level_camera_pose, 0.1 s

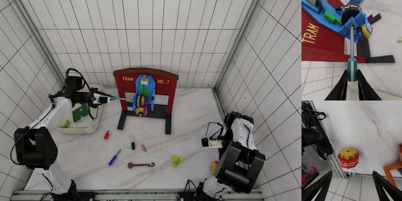R 353 778 288, -5 96 -27, 26 28 93, 92. L -232 654 569, 75 50 43, -8 71 -70, 22. Camera 880, 0 76 64, 100 0 0
R588695322495596473526528593092 L442663392575550543492571430022

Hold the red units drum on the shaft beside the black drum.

R586694320492595470525531592092 L442663392575550543492571430000
